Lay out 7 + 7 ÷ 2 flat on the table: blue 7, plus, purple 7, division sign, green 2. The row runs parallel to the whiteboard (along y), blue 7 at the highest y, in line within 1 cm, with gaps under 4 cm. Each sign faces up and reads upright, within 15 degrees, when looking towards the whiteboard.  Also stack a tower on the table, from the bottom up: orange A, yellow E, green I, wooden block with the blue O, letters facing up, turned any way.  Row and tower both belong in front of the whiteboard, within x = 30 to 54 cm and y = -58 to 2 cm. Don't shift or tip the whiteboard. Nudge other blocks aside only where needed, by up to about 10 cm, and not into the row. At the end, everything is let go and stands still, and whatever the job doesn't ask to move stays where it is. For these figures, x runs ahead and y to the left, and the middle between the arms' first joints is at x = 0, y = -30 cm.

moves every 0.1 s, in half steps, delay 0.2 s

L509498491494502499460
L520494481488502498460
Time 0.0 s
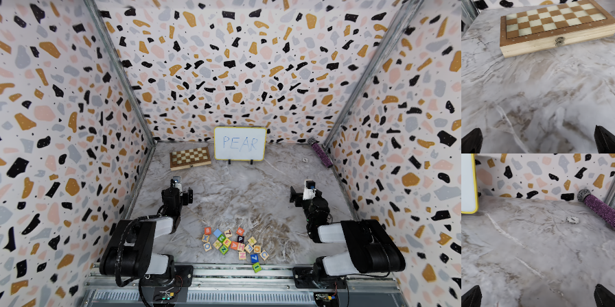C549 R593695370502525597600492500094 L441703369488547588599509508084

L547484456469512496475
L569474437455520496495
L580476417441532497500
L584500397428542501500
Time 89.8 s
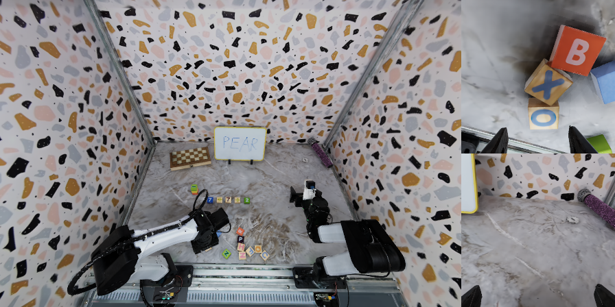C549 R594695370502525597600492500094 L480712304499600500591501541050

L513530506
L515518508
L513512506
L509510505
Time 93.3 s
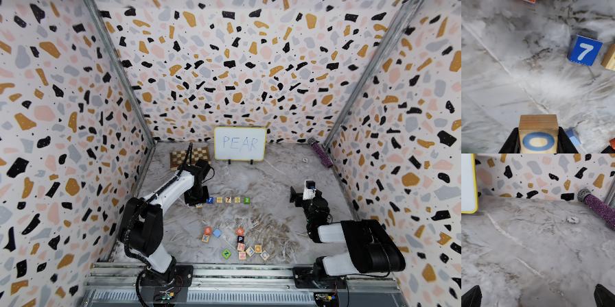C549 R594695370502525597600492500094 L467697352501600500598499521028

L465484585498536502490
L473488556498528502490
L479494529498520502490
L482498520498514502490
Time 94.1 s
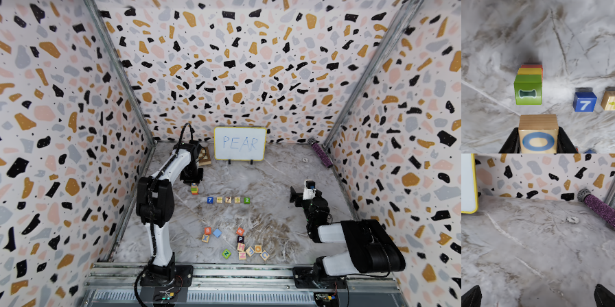C549 R594695370502525597600492500094 L460697370501600497600499501028

L492498519506502501490
L494494517506502501490
L494494517506502501490
L492494517506502501490
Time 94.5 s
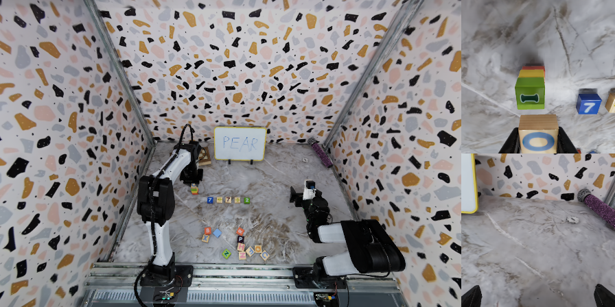C549 R594695370502525597600492500094 L460697371501600497600499500028

L494494515
L494496513
L497500506
hold
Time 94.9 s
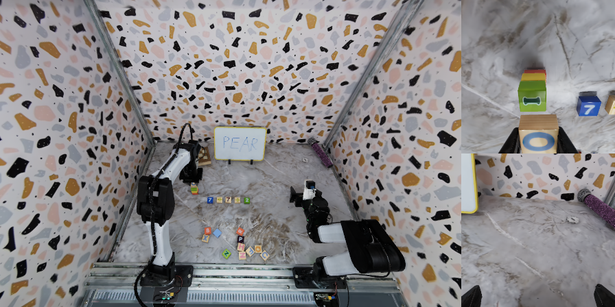C549 R594695370502525597600492500094 L459697372501600499600499500028

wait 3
L496512501
L490524503
L490536501
L494544497
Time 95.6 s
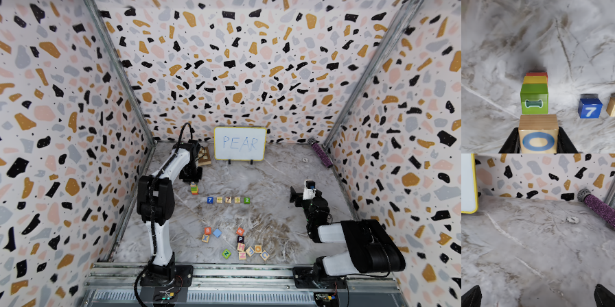C549 R594695370502525597600492500094 L459697373501600500600499499028

L499540494
L501532496
L501520496
L501514494
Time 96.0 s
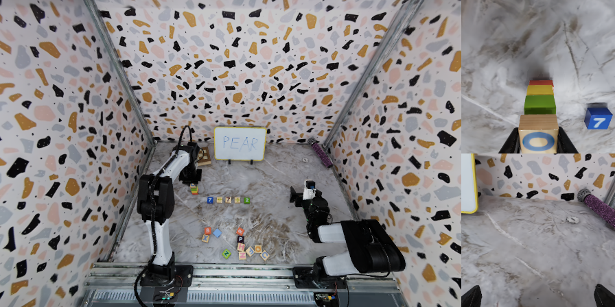C549 R594695370502525597600492500094 L458702374500600500600500500028

L501510492
L501510490
L501510490
L501508490
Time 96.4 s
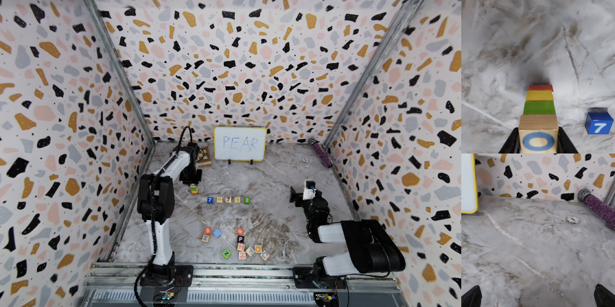C549 R594695370502525597600492500094 L458703374501600501600499500028

L501504494
L501504494
L499502494
L501494494
L501484496
L501484496498500498514
L502482498500500498509
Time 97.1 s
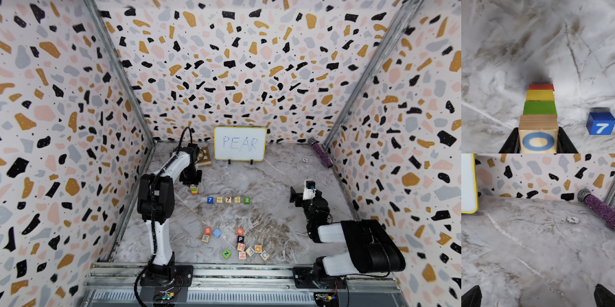C549 R594695370502525597600492500094 L458703374500600500600500500028

L502456498500500498506
L502430502
L503402506
L502392502
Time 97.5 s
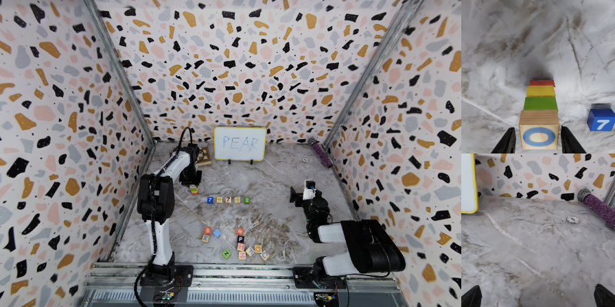C549 R594695370502525597600492500094 L458701373500600498600500500037

L499400478
L496412454
L490438423494500501500
L488444407
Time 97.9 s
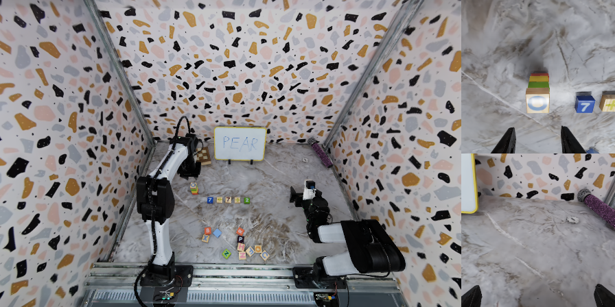C549 R594695370502525597600492500094 L458688374500600500600500500037

L489474413
L491504431
L498512468
L501504496508500497500
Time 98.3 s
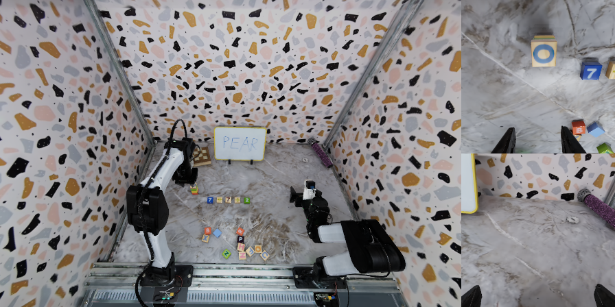C549 R594695370502525597600492500094 L455687357499600495600501499037

L504486516512500496500
L504482514512500496500
L503482508508500497500
L503482506508500497500
